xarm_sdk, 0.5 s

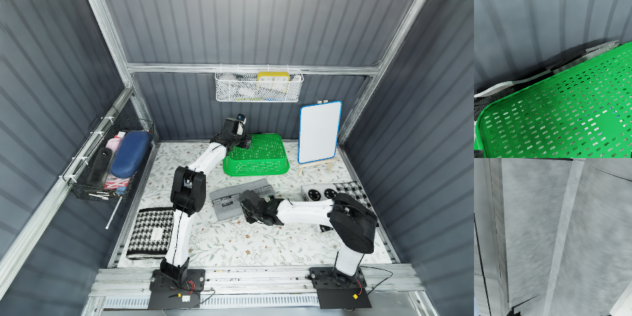R 275 41 55, 55 31 -77, -69 -34 -63, 43. L 592 52 192, 77 -36 -53, -42 -91 0, 90. Camera -131 90 864, 65 -1 -76, -1 -100 1
right.set_servo_cartesian([274.6, 41.4, 54.5, -140.7, 1.4, -62.6])
right.set_gripper_position(410)
left.set_servo_cartesian([592.4, 52.5, 191.7, -179.8, -58.0, -25.1])
left.set_gripper_position(850)

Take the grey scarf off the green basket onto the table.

right.set_servo_cartesian([265.8, 25.7, 29.7, -145.6, -0.5, -61.7])
right.set_gripper_position(41)
left.set_servo_cartesian([592.1, 52.6, 191.8, -179.8, -58.0, -25.1])
